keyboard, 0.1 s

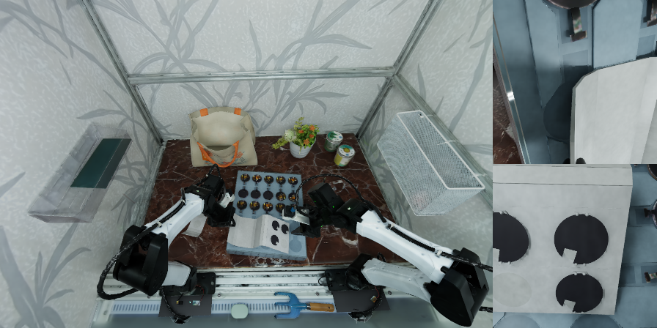R 156 758 277, -57 81 8, 13 -1 99, 51. L -80 793 298, 49 87 -10, 86 -50 -13, 1. Camera 881, -3 80 60, 100 3 0

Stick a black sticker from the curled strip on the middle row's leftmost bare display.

R> d1 f1 x1 L> x1
